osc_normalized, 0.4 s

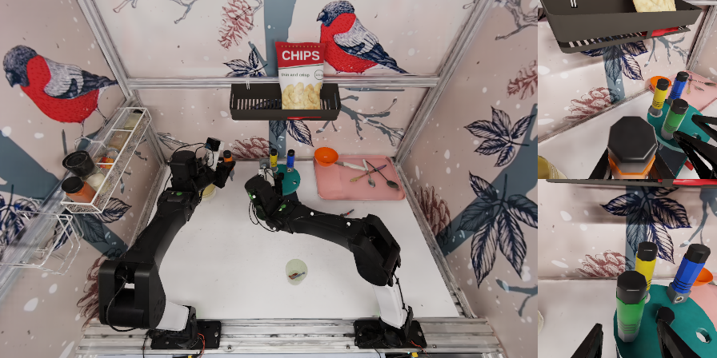R 443 64 231, 97 -1 -25, 0 -100 4, 46. L 443 189 298, 80 -54 -26, -56 -83 0, 26. Camera -131 57 885, 65 0 -76, 0 -100 0

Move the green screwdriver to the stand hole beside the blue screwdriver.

[0.094, -0.007, -0.015, 0.003, -0.002, 0.014, -0.10, 0.000, 0.000, 0.000, 0.000, 0.000, 0.000, 1.00]
